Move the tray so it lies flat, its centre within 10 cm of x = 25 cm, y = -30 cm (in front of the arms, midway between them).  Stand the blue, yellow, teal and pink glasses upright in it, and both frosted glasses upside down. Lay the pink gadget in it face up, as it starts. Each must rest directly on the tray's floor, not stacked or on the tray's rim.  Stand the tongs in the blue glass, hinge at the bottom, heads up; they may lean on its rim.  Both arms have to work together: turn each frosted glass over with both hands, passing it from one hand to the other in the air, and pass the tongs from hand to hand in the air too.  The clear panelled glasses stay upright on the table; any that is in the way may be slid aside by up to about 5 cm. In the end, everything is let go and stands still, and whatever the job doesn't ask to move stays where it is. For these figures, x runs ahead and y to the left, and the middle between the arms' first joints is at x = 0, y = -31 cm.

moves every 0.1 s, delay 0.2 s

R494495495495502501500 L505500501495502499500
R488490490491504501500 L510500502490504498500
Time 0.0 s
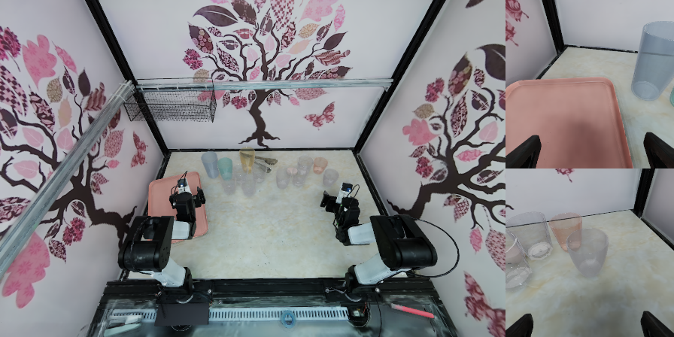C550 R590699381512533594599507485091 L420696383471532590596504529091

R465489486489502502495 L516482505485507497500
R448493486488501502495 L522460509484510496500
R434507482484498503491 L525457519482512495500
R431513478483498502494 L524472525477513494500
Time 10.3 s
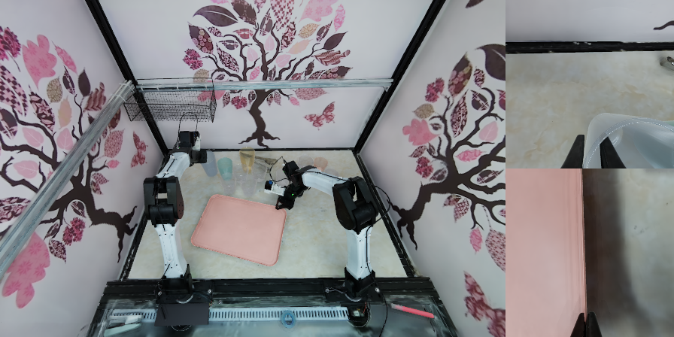C550 R528713371453587484524530592003 L430689429505574567600495497014

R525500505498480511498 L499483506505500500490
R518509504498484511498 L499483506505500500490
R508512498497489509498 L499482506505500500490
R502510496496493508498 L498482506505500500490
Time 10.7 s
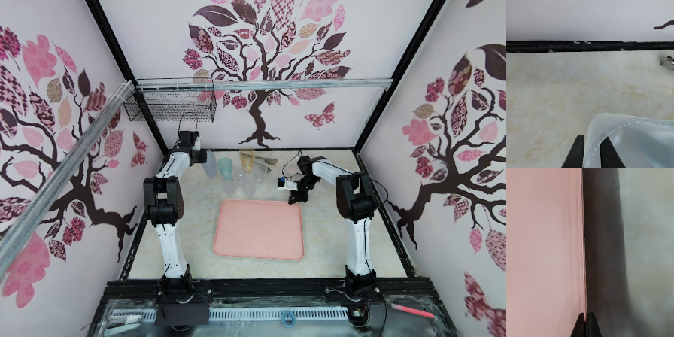C550 R542715378454586478506528596003 L430689429505575566600495498014

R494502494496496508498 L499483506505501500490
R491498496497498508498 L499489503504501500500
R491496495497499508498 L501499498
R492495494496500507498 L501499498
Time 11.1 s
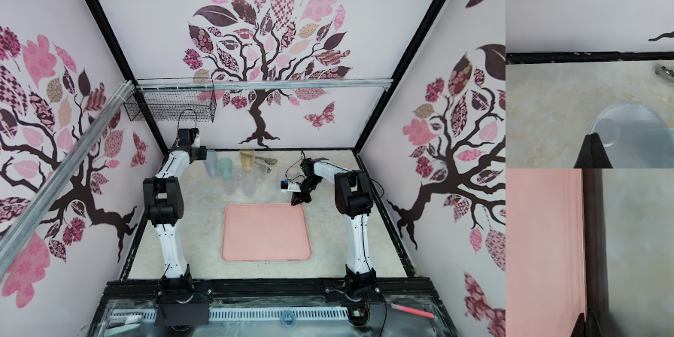C550 R544720379454585474500529596003 L430685432506572570600495497000

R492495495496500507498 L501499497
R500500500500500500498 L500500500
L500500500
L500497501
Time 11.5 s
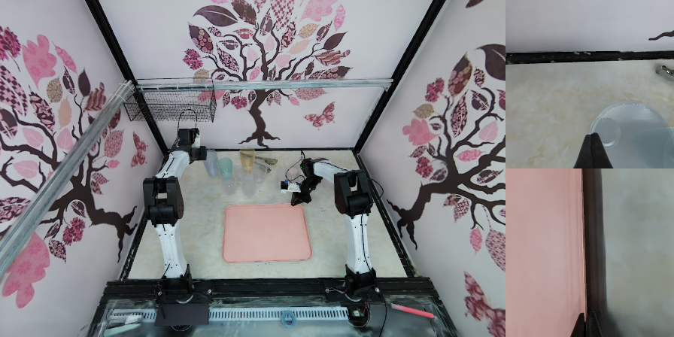C550 R544720379454585474499529596003 L430686431506572569600496497000

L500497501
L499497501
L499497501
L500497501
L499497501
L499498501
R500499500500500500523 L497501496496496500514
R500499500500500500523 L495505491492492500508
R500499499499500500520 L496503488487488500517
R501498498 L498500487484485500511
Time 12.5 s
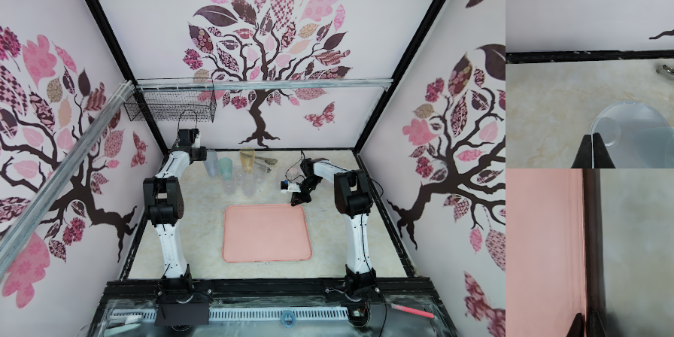C550 R544720379454585474499529596024 L430686431505573568600496498010

R501493497498500499500 L499503493486484500524
R502487497497500499500 L503517496485485500516
R504474506499502499500 L504541498487490500508
R506463516502505500500 L503548504492494500500
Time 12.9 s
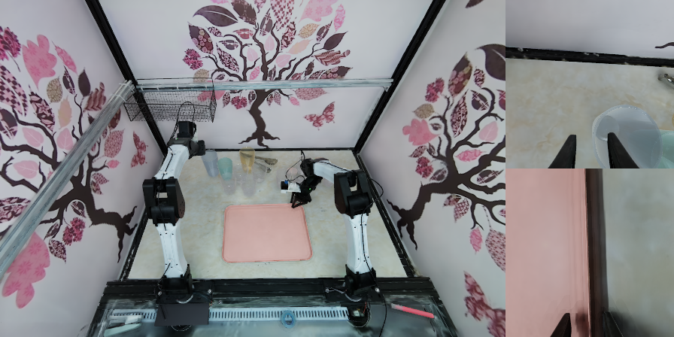C550 R544719378454584472499531595027 L429678430497576564599496510035

R521457523505519500500 L501550501493496500500
R535454525507531500500 L500548502494497500500
R546456525507539499500 L500540502495497500500
R549460529508542499500 L499534500495498500500
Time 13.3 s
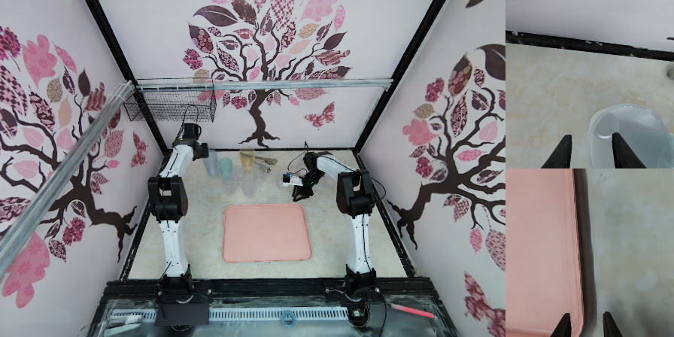C550 R549710383451585481512528595027 L430686431495579561599496513035

R545469536508542499500 L498524500496498500496
R543476540507541499500 L497517500496498500500
R541474554510542498500 L498517499496498500490
R542468566513542498500 L499518499496499500490
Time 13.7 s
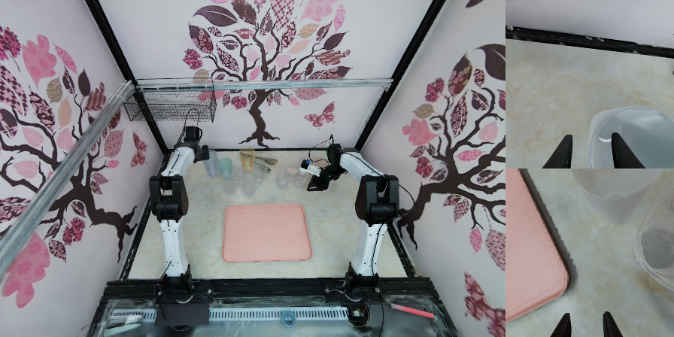C550 R564698391449586507550523583027 L430689431495579561599496513032

R542468571515543497500 L500518499496499500490
R543468574516544497500 L500518499496499500490
R545478571514544497507 L501518499495499500490
R547486570513544498507 L501518498495499500492
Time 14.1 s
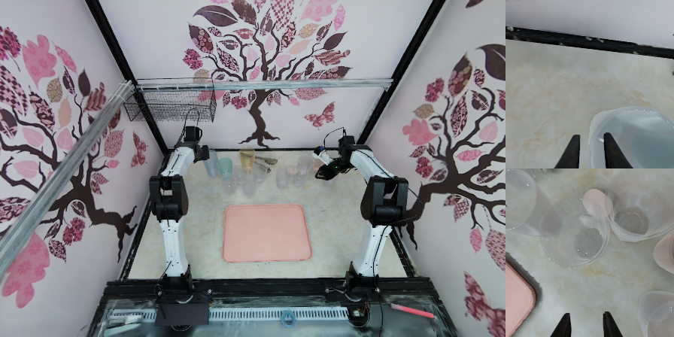C550 R576691406459585532580516558027 L430689432495579561599496513017

R546498568513543498506 L500518497495499500494
R543507564513541498500 L499514495495499500495
R535512554512534498500 L500507494494498500495
R529511549513529498500 L501501492492498501495
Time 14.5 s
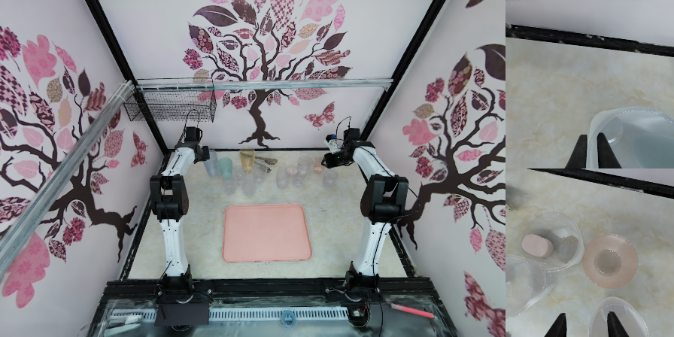C550 R587691421477584549596513524036 L430690432495580560599496513009

R520505537511519498500 L498488495495499500505
R514500528509512497500 L495476498498499500500
R510495522508507497500 L495477499
R508491521508505497500 L498481501
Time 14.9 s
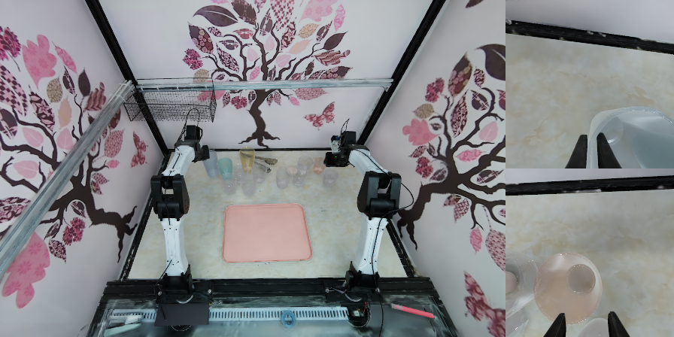C550 R592699427488584553599512504036 L430689431495582557599496514009

R507489520509504497500 L498492499
R506490519509503497500 L498496498
R506491518508502497500 L498494500
R505491518508502497500 L498494501
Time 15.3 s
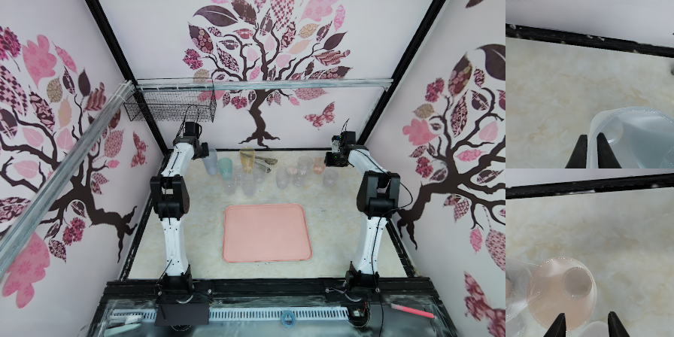C550 R593699428489584554599512502036 L430686431495582557599496514009

R504492516508502497500 L498493501
R503493513506502498500 L498494502
R503494509505501499500 L498496501
R502497505 L499497501
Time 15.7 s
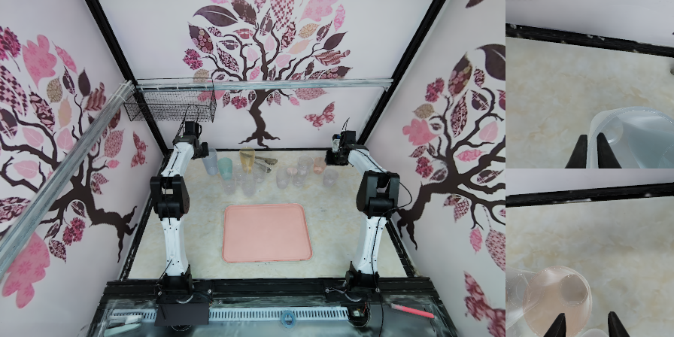C550 R594697431492581558600509501036 L430685431495582557599496514009

R500499503
hold
hold
R500502498
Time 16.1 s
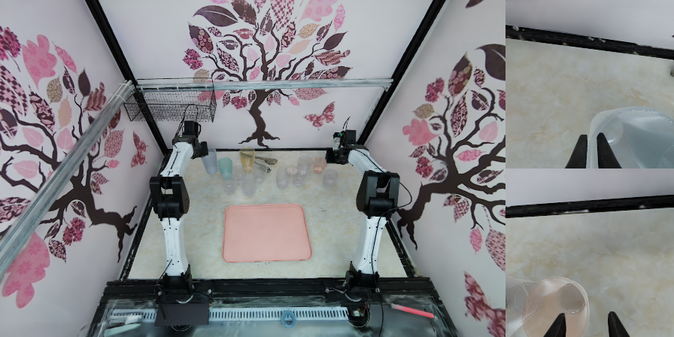C550 R594696433493579561600509501036 L430684431495582558599496515009

R499502498
R499502498
R499502498
R500501498
R499501498
R499502498
R499502498
R500501498
R500502498
R499502498
R499502498
R499503502 L497494493502501500500
R499504505501500500500 L493489487504502500500
R496517507 L487487464504503500500
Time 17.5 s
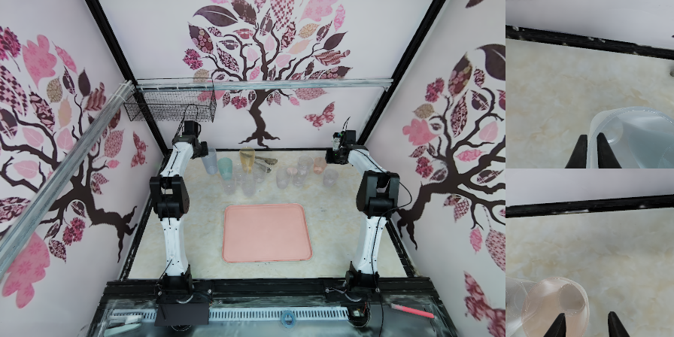C550 R594696433493579560600509501036 L430684431495582558599496514009

R495528508500500500500 L480475445506503500500
R494535505499500500500 L487465429508502501500
R492538502497499500500 L499465424509502501500
R494526503 L519475422508501502500
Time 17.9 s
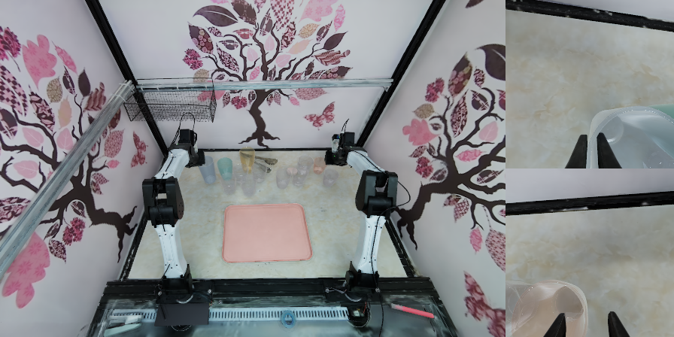C550 R594703433492580559600509500036 L425687414496584554599495514009

R497513507502500500500 L532486421505499502500
R500501508503501500495 L546492432503498502500
R501495509504501500495 L550494442502497501500
R500496507503501500490 L552495455501495501500
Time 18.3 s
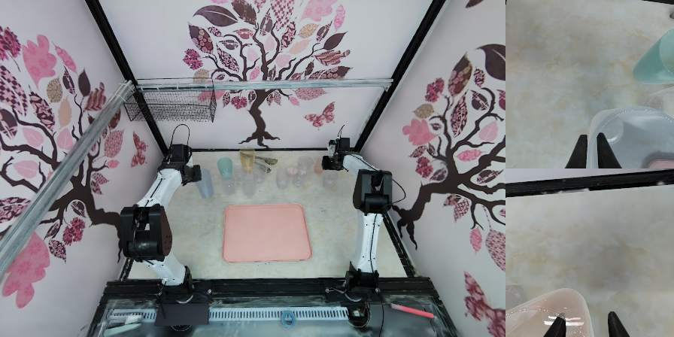C550 R593710434492581558600509501034 L434682388497583556599496512009

R500497506502500500490 L552500460498493502500
R500497505502500500490 L564501469499493502500
R500497505501500500490 L573502476500493502500
R500497505501500500490 L575499481502494502500
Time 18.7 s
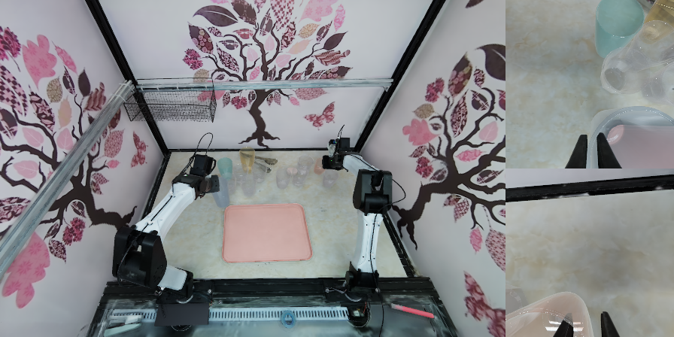C550 R593709434492581559600510501021 L457680376499582557600496508009

R500497505501500500492 L573497486502494502500
R500498503501500499493 L568497485502494502500
R500500501500500499494 L567497484501494503500
R499499496497500500495 L561504487502495503500
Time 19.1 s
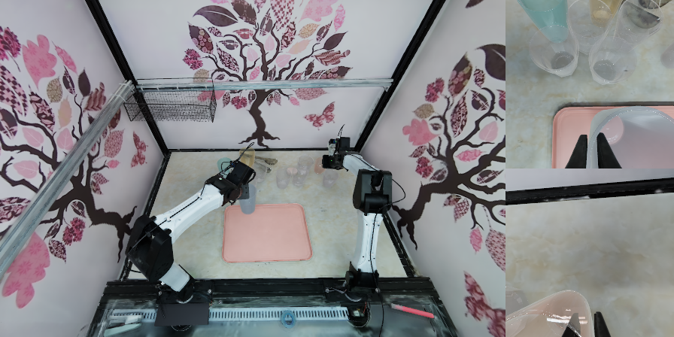C550 R593709435492580559600510501013 L487679370502582557600495504009

R497498491495500500495 L554512490502496502500
R497484491495500500505 L532522494503496503500
R498469492496500500500 L516526498503497502500
R499457496499500499500 L500524501503496503500
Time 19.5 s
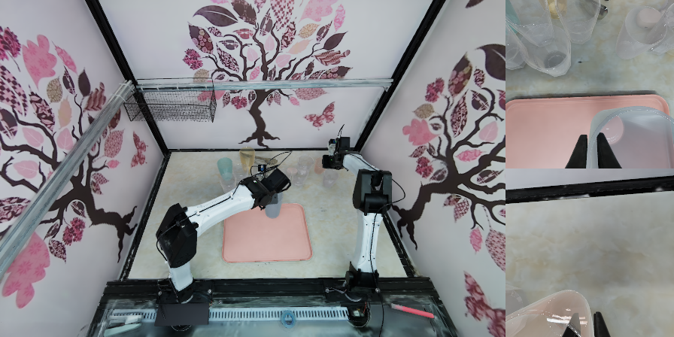C550 R593709434492582557599510500013 L511682365505582557600494501009

R500450500 L492523501503496504500
R502457503504500499500 L490517501502497505500
R504463506506500499500 L489510502502497506500
R503475502504500499500 L490505502502497505500
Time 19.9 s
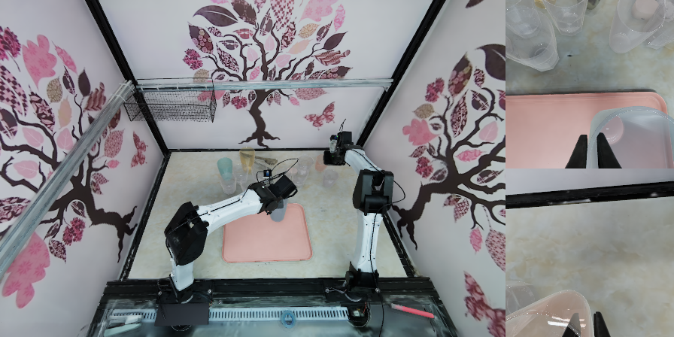C550 R593700435492582557599510500013 L513688365504582557600493502009

R502478501503500499500 L491504501502498505500
R501478501504500499500 L491504501502498505500
R502480501503500499500 L491504501502498505500
R502481500503500499500 L491504501502498505500
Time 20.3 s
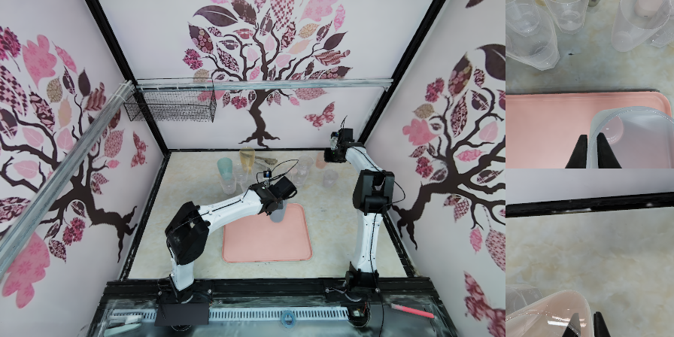C550 R593698436492581557600510501013 L513688365504582557600494502009

R501481500503500499500 L491504501502498505500
R501482500503500499500 L492504500502498504500
R501483500503500499500 L493505500501499504500
R501483501503500499500 L494505499
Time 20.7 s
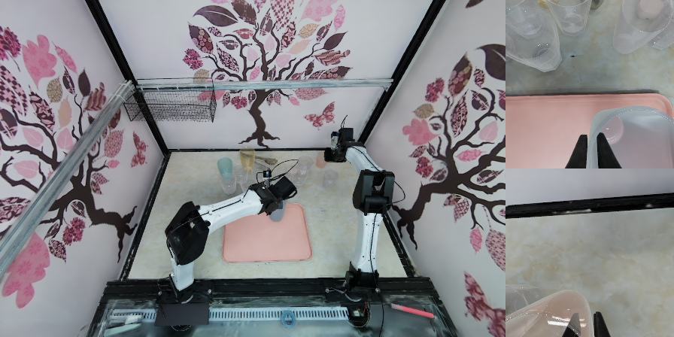C550 R593698436492582557600510500013 L512687366502581559600495503009

R501485501503500499500 L497503499
R501490501 L498502499
R500498500
R500503500
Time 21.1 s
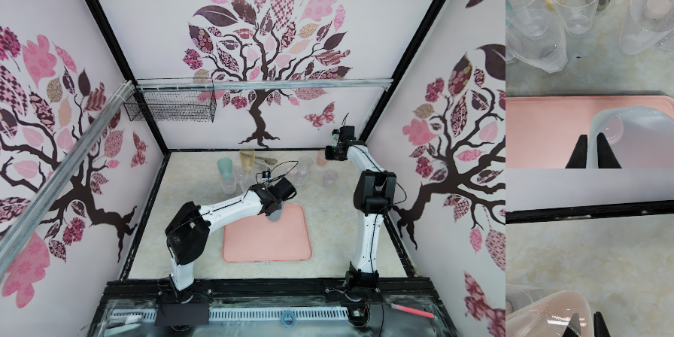C550 R593693436492580560600509500013 L510688366500581559600497504009

R500505500
R500505500
R500505500
R500505500
R500505500
R500505500
R500505500
R500505500
R500504500
R500504500
R500504500
R500504500
R499497493498500501500 L501499499500500499516
R498489486496499501500 L501499499500500499516
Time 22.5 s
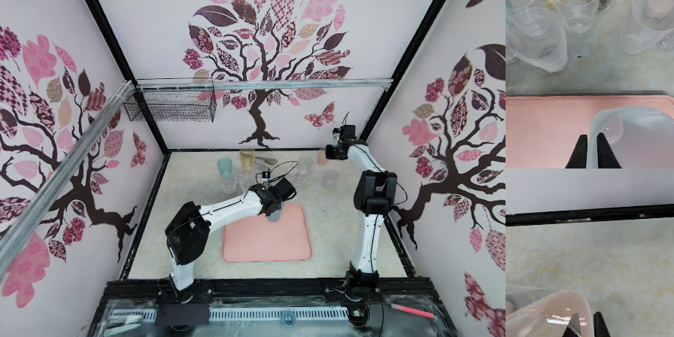C550 R593692436493580560600509501013 L510689366499581559600498504009

R494463472496498501500 L500500499499500500512
R491435460497497501500 L498500498
R485429453505497500500 L499490498499500501500
R480436451512497500500 L499479497498501501500
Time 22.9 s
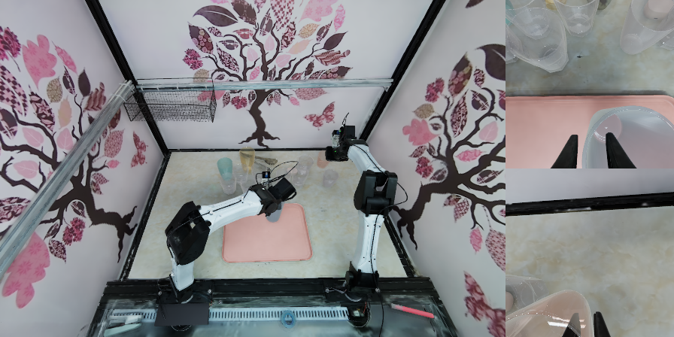C550 R593691430492584554600509501013 L510689366499581559600498504025

R470469429509498500500 L495460504499504499500
R463497417505499501500 L492444512500506497500
R462512415 L476455524501510496500
R465509421504502501500 L461467535502513495500
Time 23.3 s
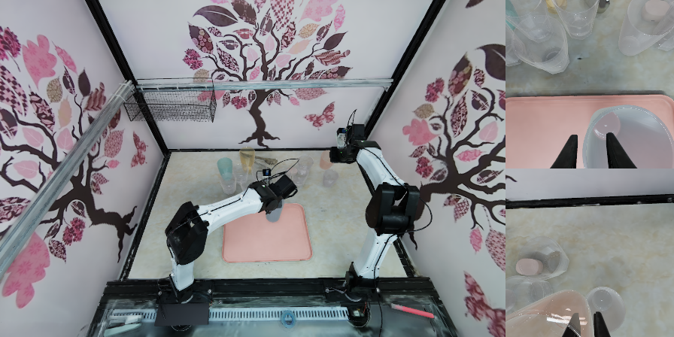C550 R585678407491581558600508505013 L510682367500581558600498502025

R465506433506504501500 L440484545502514497500
R463510439507505502500 L431494553502515498500
R457520443506505502500 L431499558502516498500
R454527445504506503500 L435498559503516498500
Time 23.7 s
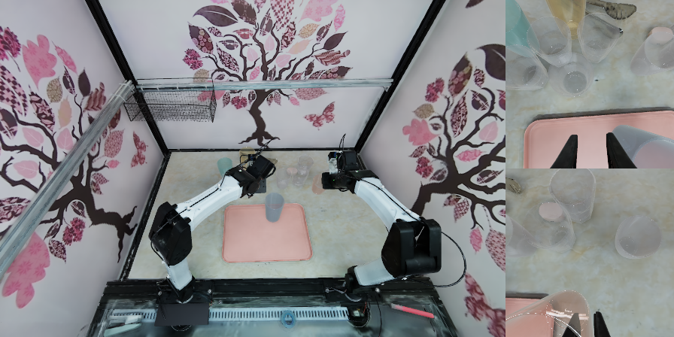C550 R571683380489581558599508508013 L489677381504582558600496498025

R454534452504505503500 L444492558506516497506
R457538458505504504500 L451492558507516497506
R472539473504504503500 L457498563506515497508
R483537485504504503500 L457501567505513498505
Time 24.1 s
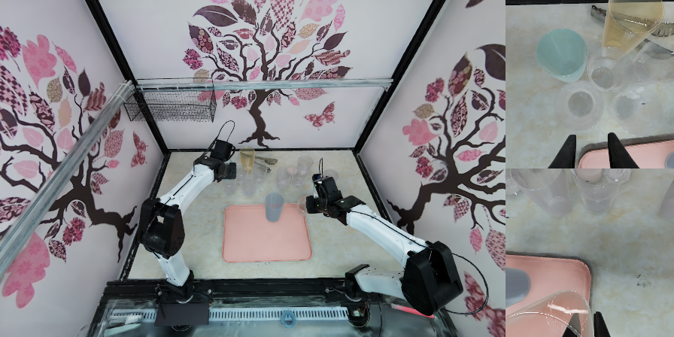C550 R554695360486581557599507514013 L463678399508582557600495493031

R493525498504505503500 L470510562503511498500
R499520501503504502500 L483518553502509498500
R500508504503504502500 L499519536501507498500
R501501506503504502500 L507516527501506499500
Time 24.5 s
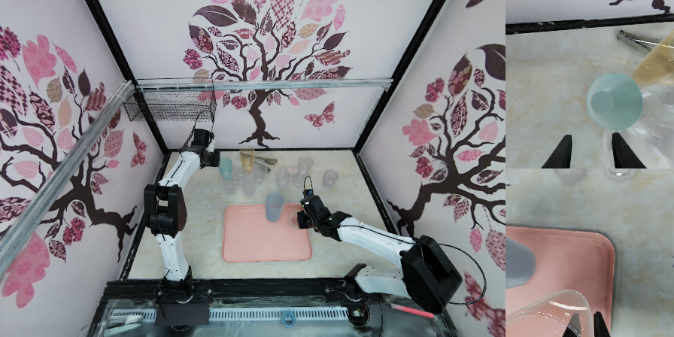C550 R549705355485581557599508514013 L447683419510581558599495490035

R501500505502504501500 L509504518503504498500
R502501503501503501500 L507495514504503498500
R502501503501503501500 L507491510504503498500
R502500503502503501500 L507491510505503498500
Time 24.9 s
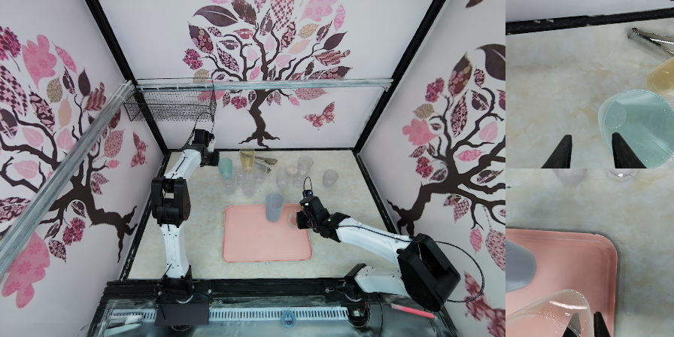C550 R549705355485580558599508514013 L447690423511583555599495488035

R501501502501503501500 L507491509504503498500
R501501502501503501500 L507493508504503498500
R502501502 L507493508504503498500
R502501501 L505496506503502499500
